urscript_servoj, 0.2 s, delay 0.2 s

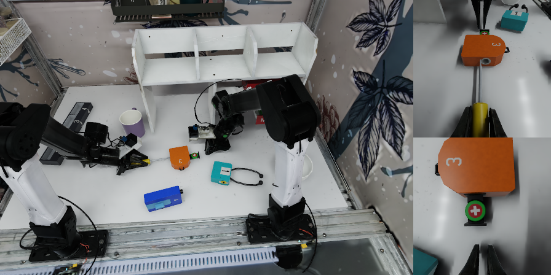R joints 20 109 65 -41 -27 -73, 297 -113 22, -8 47 -88, 99 11 -3, 7. L joints -9 102 33 6 58 59, 270 121 22, 11 -86 -49, -99 -13 2, 19. Camera -227 -69 712, 65 -5 -76, -8 -100 -1
servoj([0.3575, 1.8946, 1.1417, -0.7212, -0.4724, -1.2817]) # right
rq_move(236) # right
servoj([-0.1518, 1.7847, 0.5800, 0.0990, 1.0057, 1.0315]) # left
rq_move(207) # left

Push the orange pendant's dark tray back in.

servoj([0.4258, 1.9043, 1.1383, -0.6535, -0.5154, -1.2446]) # right
rq_move(241) # right
servoj([-0.1516, 1.7952, 0.5921, 0.0955, 1.0021, 1.0425]) # left
rq_move(255) # left
